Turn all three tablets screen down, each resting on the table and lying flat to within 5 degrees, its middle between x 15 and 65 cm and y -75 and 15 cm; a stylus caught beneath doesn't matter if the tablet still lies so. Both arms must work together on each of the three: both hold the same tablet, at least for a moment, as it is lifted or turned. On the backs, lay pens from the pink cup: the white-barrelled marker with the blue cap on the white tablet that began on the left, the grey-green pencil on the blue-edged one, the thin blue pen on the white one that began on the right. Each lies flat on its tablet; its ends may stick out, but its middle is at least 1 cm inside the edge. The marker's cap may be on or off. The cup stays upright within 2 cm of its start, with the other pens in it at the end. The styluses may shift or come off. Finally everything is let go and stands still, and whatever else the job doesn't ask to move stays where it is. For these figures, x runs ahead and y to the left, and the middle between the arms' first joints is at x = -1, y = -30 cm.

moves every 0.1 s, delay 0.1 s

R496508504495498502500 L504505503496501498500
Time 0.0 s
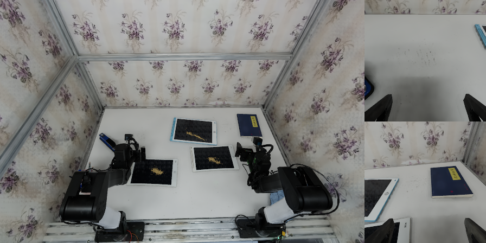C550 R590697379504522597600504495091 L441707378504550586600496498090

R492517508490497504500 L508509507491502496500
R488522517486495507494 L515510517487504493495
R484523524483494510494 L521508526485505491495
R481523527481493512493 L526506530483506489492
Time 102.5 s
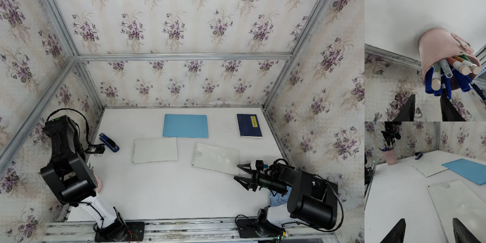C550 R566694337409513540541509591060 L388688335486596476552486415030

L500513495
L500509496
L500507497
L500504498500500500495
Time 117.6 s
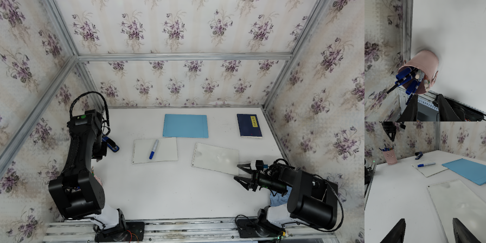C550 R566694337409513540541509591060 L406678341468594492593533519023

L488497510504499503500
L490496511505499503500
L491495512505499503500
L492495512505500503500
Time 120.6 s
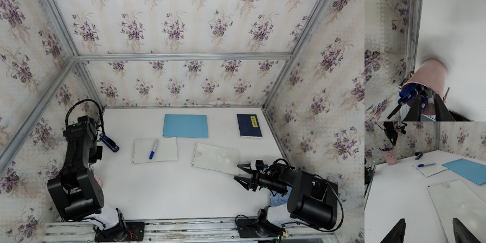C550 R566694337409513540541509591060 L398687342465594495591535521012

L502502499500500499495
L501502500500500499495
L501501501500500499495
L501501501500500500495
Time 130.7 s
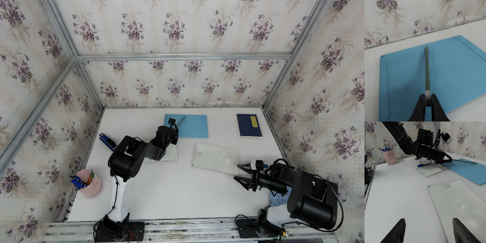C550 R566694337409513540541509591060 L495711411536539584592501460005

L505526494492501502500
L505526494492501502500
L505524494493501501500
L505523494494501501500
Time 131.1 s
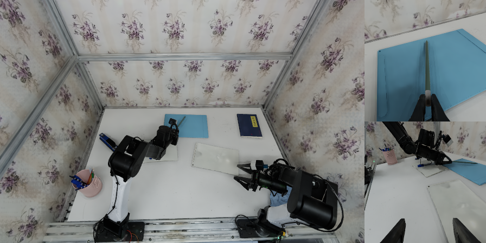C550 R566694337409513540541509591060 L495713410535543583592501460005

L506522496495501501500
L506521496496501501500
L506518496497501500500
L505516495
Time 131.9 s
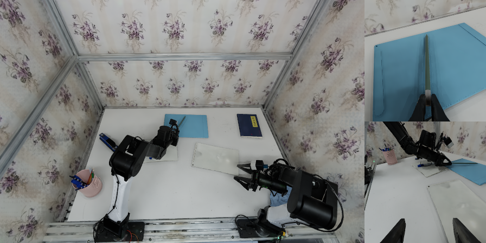C550 R566694337409513540541509591060 L495717410535547581592500460005

L504508497
L503502498
hold
hold
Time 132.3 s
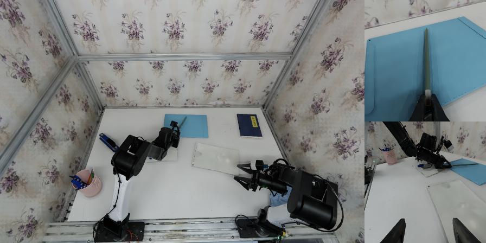C550 R566694337409513540541509591060 L497719409536548580591500460005

hold
hold
hold
hold
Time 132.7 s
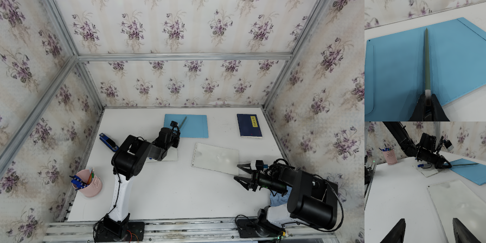C550 R566694337409513540541509591060 L497719409536548580591499460005

hold
hold
L499500500500500500517
L499500500500500500517
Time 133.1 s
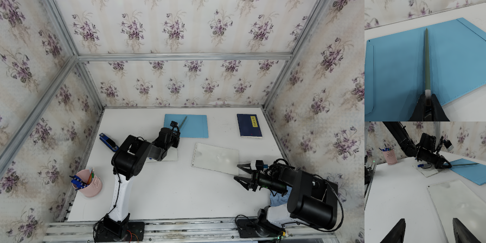C550 R566694337409513540541509591060 L497719409536547580591499459011

L500500500500500500510
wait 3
L497491494498500501500
L494482488497500502500
L492470483497501502500
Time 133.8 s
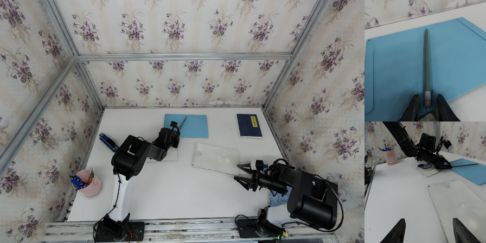C550 R566694337409513540541509591060 L497719408536548580591499459021

L491459481
L486464489498500504500
L479477495496500507500
L465492497492499511500
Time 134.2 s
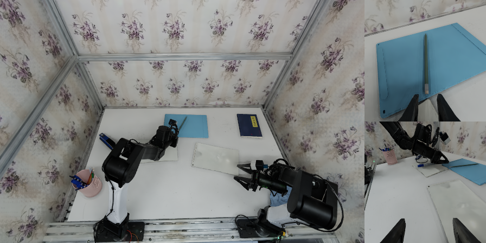C550 R566694337409513540541509591060 L495710404536550579591500459021

L454496499490498513500
L457489500492498512500
L460479500494499511500
L462474498495500510500
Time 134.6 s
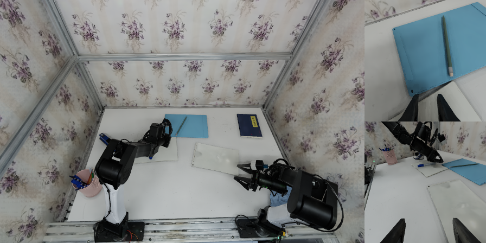C550 R566694337409513540541509591060 L481712403527562574592505462021

L457474496494499511500
L468477497496500508500
L469478494495500508500
L467477491494500508500
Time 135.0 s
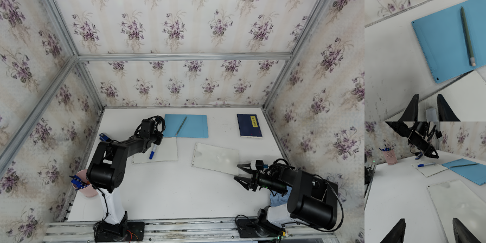C550 R566694337409513540541509591060 L470709402520568571593511464021

L459474489493499508500
L468473493496499506500
L469473489496500506500
L469475484494501506500
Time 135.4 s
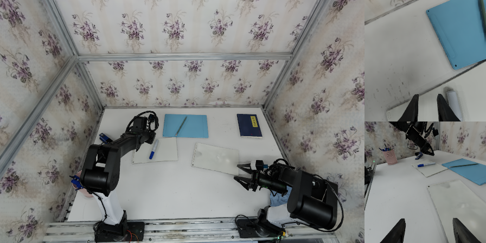C550 R566694337409513540541509591060 L458705400514574566593514465021

L462474480492500507500
L469474485495500506500
L472474482495500505500
L472475477493501505500
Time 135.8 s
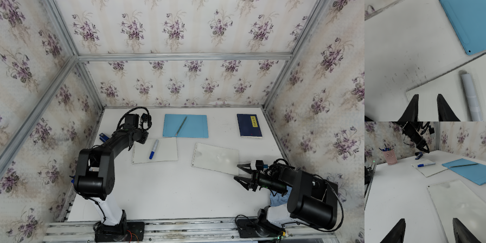C550 R566694337409513540541509591060 L448702395509579561592516465021

L465473473492500505500
L472473479494500504500
L475474475494501504500
L477475470492501504500
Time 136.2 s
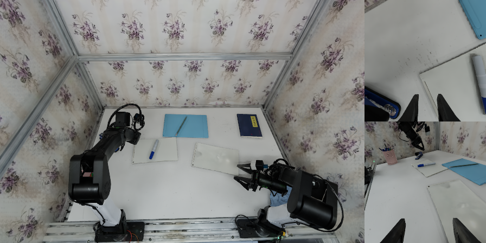C550 R566694337409513540541509591060 L440698390505583556593517466021

L471474464491501504500
L477475472494501503500
L479474469493501502500
L481476465492501502500
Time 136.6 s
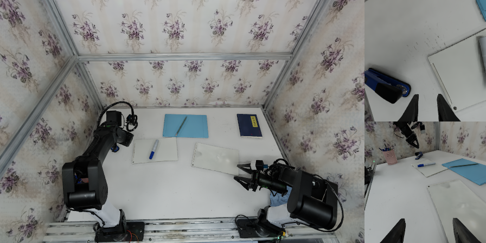C550 R566694337409513540541509591060 L431694382501587549592518466021

L477474459491501502500
L483475465493501502500
L486475463493502501500
L488476459492502500500
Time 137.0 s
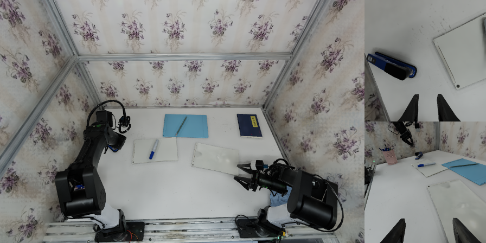C550 R566694337409513540541509591060 L425690373499591542592517466021

L484475453490501500500
L489476461493501500500
L492476459493502500500
L494477455492502499500
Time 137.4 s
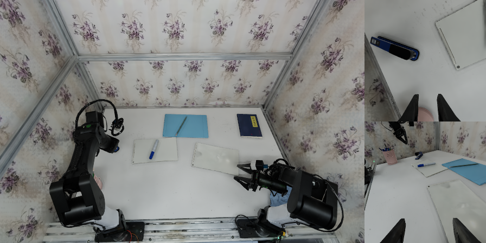C550 R566694337409513540541509591060 L420685363499593536593515466021

L492475449491501499500
L495477458493502499500
L495479457492502500500
L493481454491502501500
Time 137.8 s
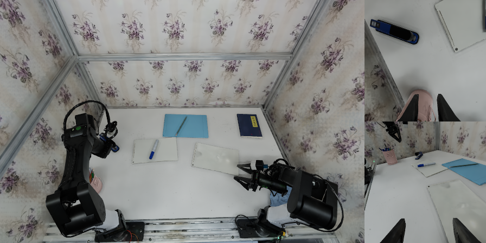C550 R566694337409513540541509591060 L416681353498595530593513466021

L489480449491502502500
L492481458493502502500
L489484458492502504500
L485487457491502506500
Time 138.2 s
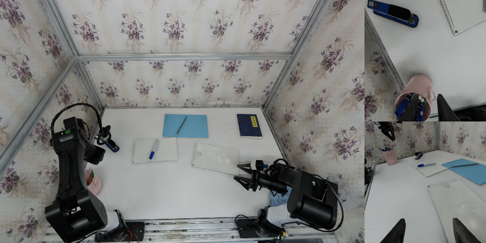C550 R566694337409513540541509591060 L412677343497597525593512465021

L478488451489501508500
L482488457491502507500
L483490456489502506500
L482492455488502506500
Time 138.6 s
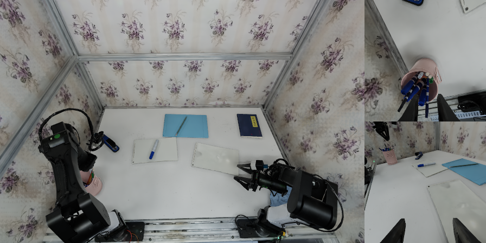C550 R566694337409513540541509591060 L404676333490598517593515466021

L480493453487501506500
L485492457489501506500
L490495461489501503500
L495497465490501501500
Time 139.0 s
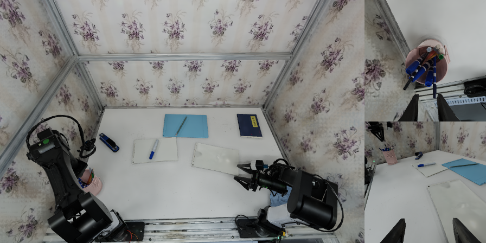C550 R566694337409513540541509591060 L396676324485598509593517467021

L497500467490500500500
L500501470490500499500
L503502473491500498500
L504501475492500497500
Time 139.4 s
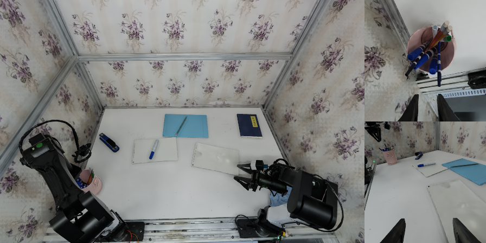C550 R566694337409513540541509591060 L393677318483598504593518467021

L506501479493500497500
L507503482493500496500
L508505483493499495500
L508507483493498494500
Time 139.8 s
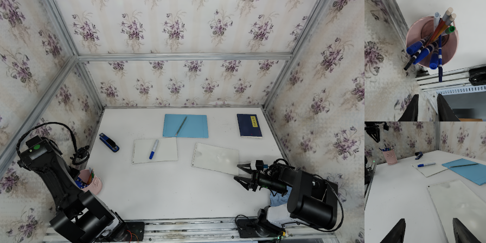C550 R566694337409513540541509591060 L391678316483598501593517467021

L508508483493498494500
L509505485493499495500
L508502487494500496500
L508500488495500496500
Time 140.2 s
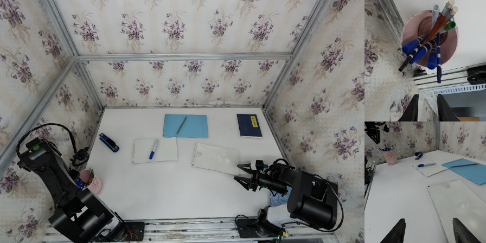C550 R566694337409513540541509591060 L391680314485599498594514468021

L509499488496500496500
L509499488496500496500
L509499488496500497500
L508499489496500497500
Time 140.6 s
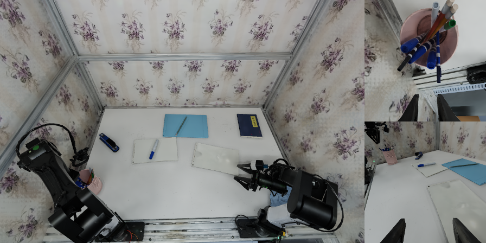C550 R566694337409513540541509591060 L391680314486599497594512468021

L507498492497500498500
L505498494
L502498497
L500498499
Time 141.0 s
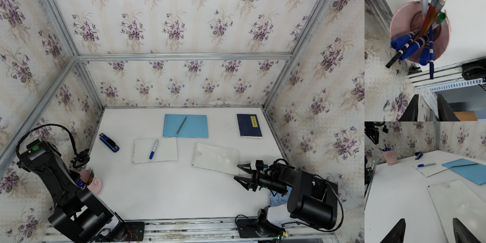C550 R566694337409513540541509591060 L394680311489599494594508468021

hold
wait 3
L499506504
L498512508502500500500
L499520509
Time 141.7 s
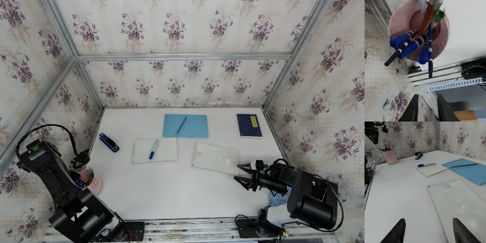C550 R566694337409513540541509591060 L394680311489599494594509468021

L501525510501500499500
L500519509
L500515509
L499515508
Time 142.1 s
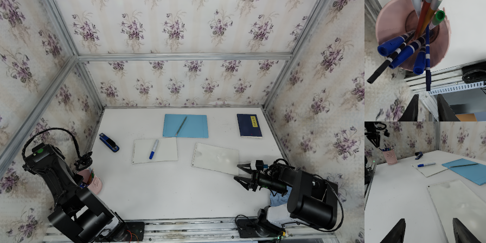C550 R566694337409513540541509591060 L394686312490599493594508468021

L502515506501500499500
L502513505
L501508506
L501506506
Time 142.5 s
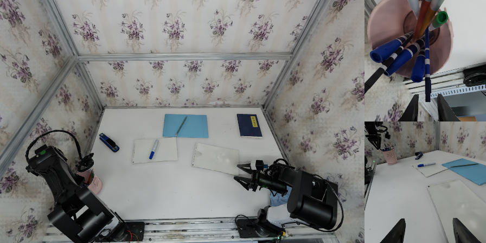C550 R566694337409513540541509591060 L394689311490599492594507468021

L501504506501500499495
L502504506501500499495
L502504504501500499494
L501504503501499499494
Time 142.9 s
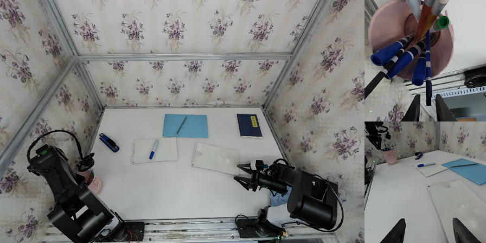C550 R566694337409513540541509591060 L394690313490599493594507467016

L501502502500499499494
L500501501500500499495
L500501501500500499495
L500500500500500499495
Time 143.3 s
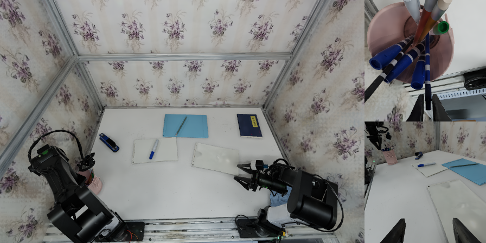C550 R566694337409513540541509591060 L395690313491599494595507468006

L500500500500500500495
L500500500500500500495
hold
L500500500500500500507
L499496498498502500500
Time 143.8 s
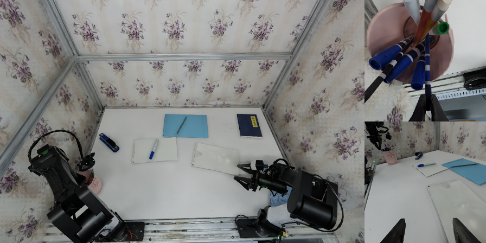C550 R566694337409513540541509591060 L395690313491599494595507468005

L499492496496504501500
L498488497496505502500
L497484497497505503500
L497486497497504503500
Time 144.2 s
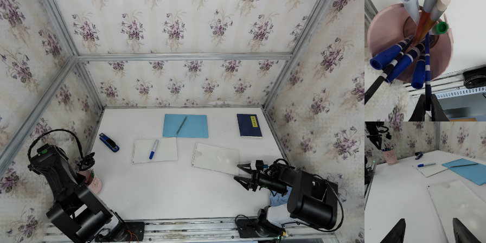C550 R566694337409513540541509591060 L394689313490599493594507466005

L497490496497503502500
L499494496497503502500
L499495496498502501500
L498495497498502502500
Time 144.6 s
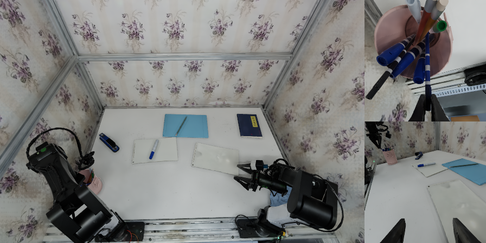C550 R566694337409513540541509591060 L394688313490599492593507465005

L498495497498502502500
L498495497
L499497498
L500498499
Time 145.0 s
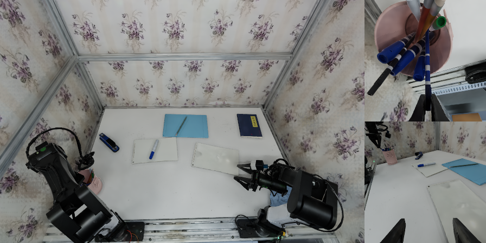C550 R566694337409513540541509591060 L393687312489599491593507463005

hold
hold
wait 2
L500495498499503501508
L499491496498506501500
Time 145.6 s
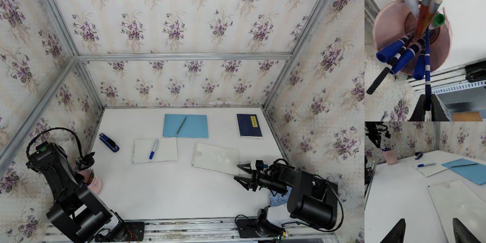C550 R566694337409513540541509591060 L394687312488599490592507463005

L498482493498511503500
L497476490498515504500
L496468485500519506500
L496463481502522508500
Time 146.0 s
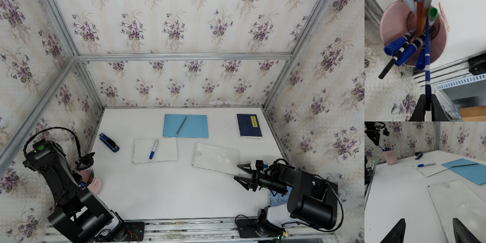C550 R566694337409513540541509591060 L392680311482598492586511450005

L496460475504523510500
L497459474506524511500
L500459475508521512500
L502459479510518513500
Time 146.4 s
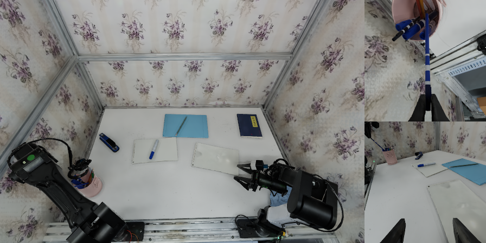C550 R566694337409513540541509591060 L390667303469595501575525439005

L504458487512513515500
L503458494514508517500
L496464512517504515500
L487470525519501513500
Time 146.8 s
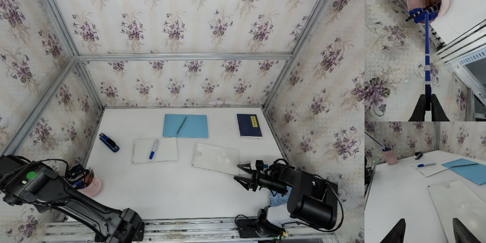C550 R566694337409513540541509591060 L392651296452586516562547437005

L480480540520501509500
L476488549520501505500
L475493554520500502500
L478497541516499501500
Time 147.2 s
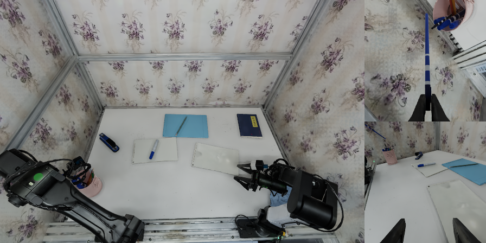C550 R566694337409513540541509591060 L389647307447579531556560443005

L483500542515499499500
L488502545515500498500
L492502553516502497500
L491502544514500498500
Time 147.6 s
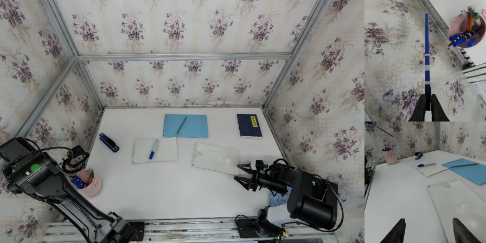C550 R566694337409513540541509591060 L387648317450578538557562446005

L494503544514500497500
L498504546514500496500
L502505552514502495500
L499504544512501495500
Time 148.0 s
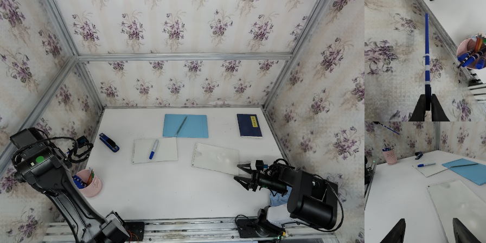C550 R566694337409513540541509591060 L389649329455576547557565450005

L502504543512500495500
L506504545513501494500
L512506550513502493500
L508505542512501494500
